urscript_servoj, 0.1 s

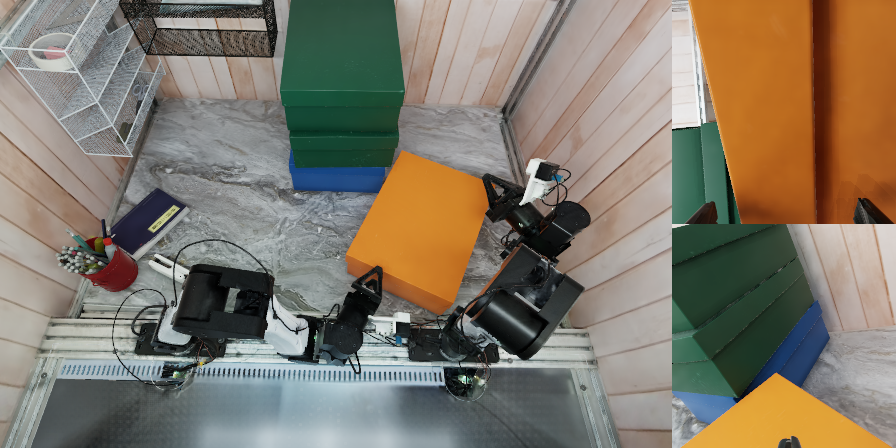R joints -41 74 23 52 -73 24, 310 -368 211, 86 51 1, 46 -78 -41, 0. L joints -94 121 47 64 -66 84, 121 -126 95, 88 -47 -6, -2 8 -100, 66. Camera -174 -43 860, 49 1 -87, 2 -100 0
servoj([-0.7236, 1.2973, 0.3951, 0.9127, -1.2697, 0.4252]) # right
rq_move(255) # right
servoj([-1.6375, 2.1133, 0.8136, 1.1207, -1.1528, 1.4706]) # left
rq_move(70) # left

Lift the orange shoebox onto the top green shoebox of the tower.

servoj([-1.6533, 2.1057, 0.8107, 1.1340, -1.1842, 1.4412]) # left
rq_move(24) # left
